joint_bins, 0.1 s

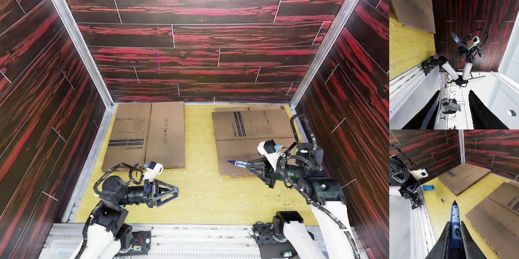R joints -3 37 46 -51 -53 -24, 176 -174 262, 47 78 -40, 79 -58 -19, 18. L joints -21 27 12 15 68 -90, 106 96 240, 1 -100 0, 0 0 100, 49. Camera -120 35 874, 61 -3 -79, -6 -100 -1

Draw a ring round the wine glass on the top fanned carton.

123 133 135 123 132 124 0 128 128 128 128 128 128 137
